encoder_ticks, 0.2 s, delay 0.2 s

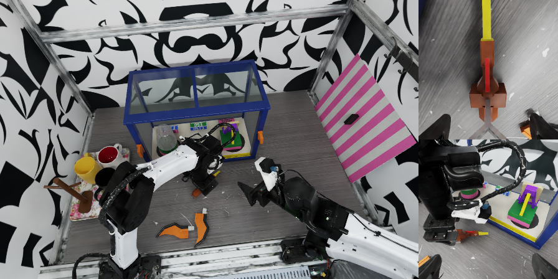R joints 51 34 23 -11 15 6, 206 -118 211, 77 54 -34, 58 -82 0, 95. L joints -45 113 82 -58 0 8, 260 48 58, 0 0 -100, -79 -61 0, 79. Camera -93 30 889, 56 -4 -83, -10 -99 -3
2629,2429,2311,1926,2216,2114,95,1539,3331,2980,1385,2051,2139,79

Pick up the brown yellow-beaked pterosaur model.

2629,2429,2311,1926,2216,2114,95,1542,3363,2935,1464,2052,2142,80
